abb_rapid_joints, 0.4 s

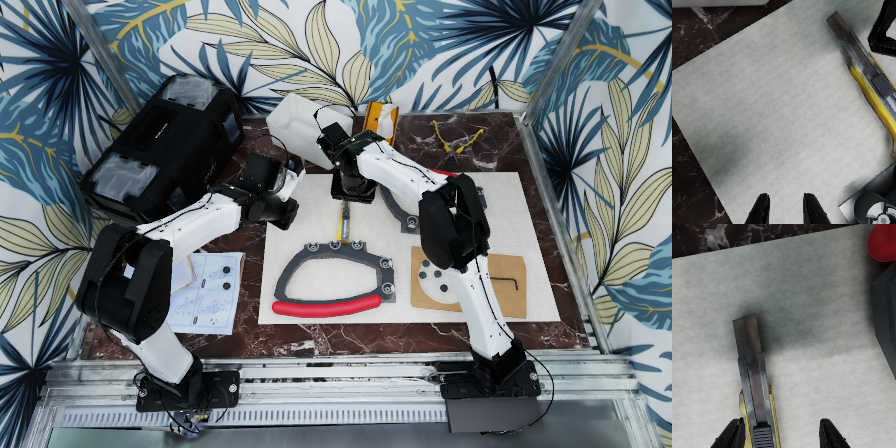R joints 34 134 115 -61 10 43, 431 -54 58, 23 -5 -97, -18 -98 0, 45. L joints -27 98 63 -20 5 8, 381 102 93, 45 -32 -83, -57 -82 0, 21. Camera -114 6 887, 49 -1 -87, -4 -100 -1
T_ROB_R: MoveAbsJ [33.8,133.6,115.4,-61.1,10.4,42.9], vmax, fine, tool0;
T_ROB_R: g_MoveTo 44.7;
T_ROB_L: MoveAbsJ [-26.9,98.5,63.3,-20.2,4.6,7.6], vmax, fine, tool0;
T_ROB_L: g_MoveTo 21.2;

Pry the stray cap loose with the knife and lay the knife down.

T_ROB_R: MoveAbsJ [34.9,134.5,115.3,-60.1,10.4,41.7], vmax, fine, tool0;
T_ROB_R: g_MoveTo 43.9;
T_ROB_L: MoveAbsJ [-26.9,98.5,63.2,-20.2,4.6,7.6], vmax, fine, tool0;
T_ROB_L: g_MoveTo 19.9;
